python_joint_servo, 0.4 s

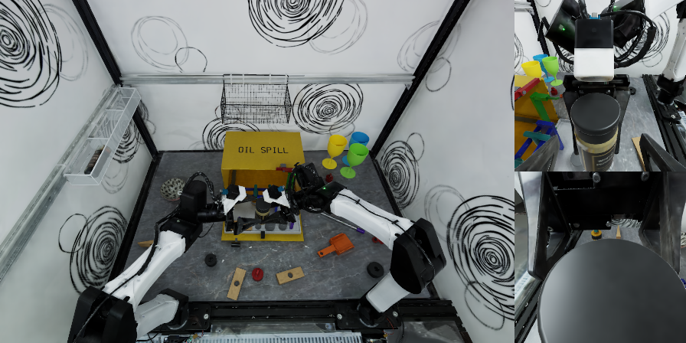R joints 32 94 71 -27 -57 -45, 254 30 230, -17 90 -41, 98 18 0, 46. L joints -20 65 41 6 58 16, 244 63 278, 17 -97 -17, -98 -18 -1, 76. Camera -119 63 901, 64 -2 -77, -1 -100 1
right.servo_j([0.557, 1.647, 1.247, -0.470, -0.997, -0.789])
right.gripper.move(0.046)
left.servo_j([-0.349, 1.143, 0.721, 0.104, 1.013, 0.273])
left.gripper.move(0.076)

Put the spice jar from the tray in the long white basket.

right.gripper.move(0.035)
left.servo_j([-0.401, 1.181, 0.734, 0.166, 0.933, 0.243])
left.gripper.move(0.077)
